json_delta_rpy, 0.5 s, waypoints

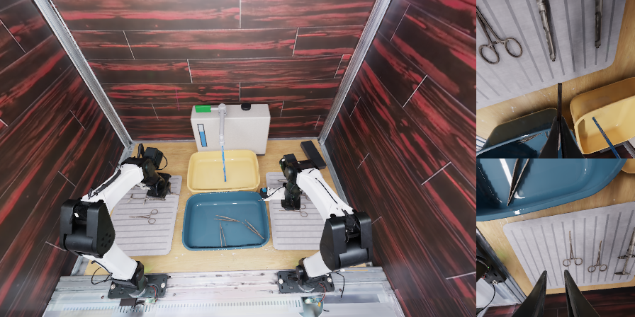R 247 -263 131, -1 0 -100, 98 -21 -1, 24. L 333 237 115, 15 -14 -98, 96 -24 18, 4. Camera -125 -57 894, 63 -1 -77, -3 -100 0

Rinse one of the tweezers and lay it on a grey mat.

{"right": {"position": {"x": -0.3, "y": 69.2, "z": -4.9}, "rotation": {"roll": 0.1, "pitch": 0.2, "yaw": -0.2}}, "left": {"position": {"x": -67.1, "y": 67.7, "z": -1.1}, "rotation": {"roll": 3.8, "pitch": 4.4, "yaw": 6.1}, "grip": 0.00}}
